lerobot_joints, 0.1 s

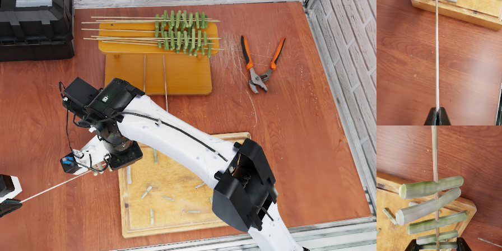R joints 54 129 121 -80 -1 -62, 258 57 108, -3 3 -100, 90 44 -1, 35. L joints 35 61 34 -71 44 102, 157 269 102, 30 -63 -72, -90 -43 1, 1. Camera -4 -5 872, 40 -11 -91, -5 -99 10
{"right_j1.pos": 54.3, "right_j2.pos": 129.4, "right_j3.pos": 120.7, "right_j4.pos": -80.4, "right_j5.pos": -1.4, "right_j6.pos": -62.3, "right_grip.pos": 39, "left_j1.pos": 34.9, "left_j2.pos": 61.1, "left_j3.pos": 33.6, "left_j4.pos": -71.1, "left_j5.pos": 43.6, "left_j6.pos": 102.3, "left_grip.pos": 1}

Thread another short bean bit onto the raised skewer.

{"right_j1.pos": 54.3, "right_j2.pos": 129.4, "right_j3.pos": 120.7, "right_j4.pos": -80.4, "right_j5.pos": -1.4, "right_j6.pos": -62.3, "right_grip.pos": 35, "left_j1.pos": 35.1, "left_j2.pos": 60.8, "left_j3.pos": 33.5, "left_j4.pos": -71.4, "left_j5.pos": 44.4, "left_j6.pos": 102.5, "left_grip.pos": 0}
